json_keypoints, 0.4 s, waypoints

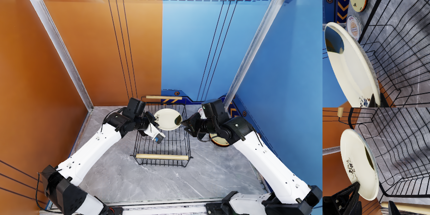R 293 -102 330, 52 53 -67, -47 -47 -75, 29. L 330 34 292, 41 -61 -68, -39 56 -73, 4. Camera -99 34 852, 70 -4 -71, -4 -100 1
{"right": {"points": [229.6, -165.6, 409.9, 304.2, -90.5, 348.3, 281.0, -113.6, 311.7]}, "left": {"points": [280.7, 106.4, 373.8, 325.1, 40.5, 283.1, 334.7, 26.9, 301.0]}}

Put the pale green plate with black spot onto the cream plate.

{"right": {"points": [256.2, -135.8, 371.1, 330.6, -61.3, 308.4, 306.8, -85.1, 271.6]}, "left": {"points": [280.7, 106.4, 373.8, 326.0, 39.2, 284.8, 333.9, 28.1, 299.4]}}
